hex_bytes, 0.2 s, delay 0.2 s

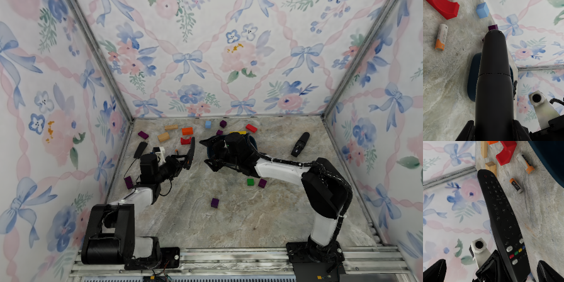R -45 713 486, -79 41 46, 18 86 -47, 83. L -138 748 469, 60 34 73, 39 -91 10, 37. Camera 882, -2 80 61, 100 2 0

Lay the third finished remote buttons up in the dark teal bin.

80080080080080080020C7FE7F97FF7C17CA674FFF
